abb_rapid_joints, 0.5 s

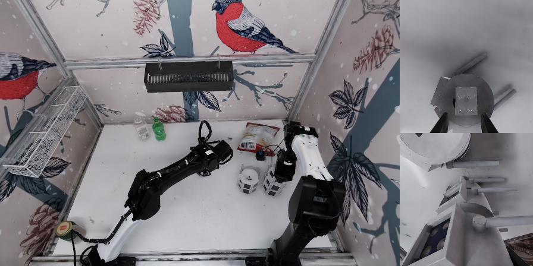R joints -11 101 89 -78 1 -81, 317 -376 150, -1 0 -100, 93 -36 -1, 78. L joints -50 141 130 -63 -30 -59, 405 -56 91, 54 14 -83, 23 -97 -2, 34. Camera -97 -62 895, 65 2 -76, 0 -100 -3
T_ROB_R: MoveAbsJ [-11.2,101.4,89.4,-78.0,0.7,-80.9], vmax, fine, tool0;
T_ROB_R: g_MoveTo 77.7;
T_ROB_L: MoveAbsJ [-49.8,141.1,129.9,-62.7,-29.5,-59.2], vmax, fine, tool0;
T_ROB_L: g_MoveTo 34.3;

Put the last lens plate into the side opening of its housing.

T_ROB_R: MoveAbsJ [-11.5,101.5,86.1,-74.1,0.5,-81.8], vmax, fine, tool0;
T_ROB_R: g_MoveTo 65.9;
T_ROB_L: MoveAbsJ [-49.3,144.3,131.9,-62.0,-29.5,-59.8], vmax, fine, tool0;
T_ROB_L: g_MoveTo 35.1;
